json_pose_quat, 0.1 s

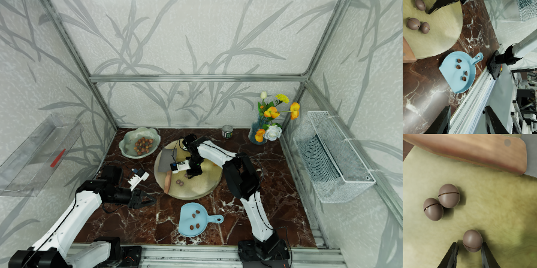R 340 3 64, -10 33 -94, 98 22 -3, 30. L 169 147 177, 2 -86 -52, -46 -47 75, 41. Camera -112 -62 888, 67 -1 -75, -3 -100 -2
{"right": {"position": [0.340, 0.003, 0.064], "rotation": [0.146, -0.618, -0.766, -0.098], "gripper": 0.030}, "left": {"position": [0.169, 0.147, 0.177], "rotation": [0.475, 0.847, -0.201, 0.126], "gripper": 0.041}}

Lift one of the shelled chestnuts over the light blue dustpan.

{"right": {"position": [0.343, 0.004, 0.061], "rotation": [0.144, -0.619, -0.766, -0.101]}, "left": {"rotation": [0.476, 0.847, -0.201, 0.126]}}
